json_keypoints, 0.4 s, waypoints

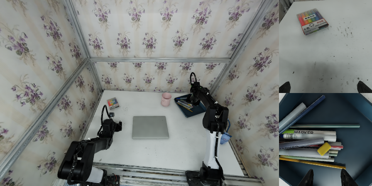R 524 -392 78, 31 -15 -94, -55 -83 -5, 39. L 376 270 76, 86 0 -51, -4 -100 -7, 95. Camera -91 62 862, 70 0 -71, -3 -100 -3
{"right": {"points": [487.5, -374.1, 190.6, 540.9, -367.7, 79.3, 507.9, -417.1, 76.5]}, "left": {"points": [272.7, 269.3, 137.6, 373.7, 212.6, 72.3, 377.7, 326.9, 79.8]}}

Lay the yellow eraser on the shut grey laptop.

{"right": {"points": [497.8, -389.9, 173.0, 554.1, -370.8, 64.6, 524.3, -421.5, 56.5]}, "left": {"points": [272.7, 269.4, 137.7, 373.8, 212.6, 72.5, 377.8, 326.9, 80.0]}}
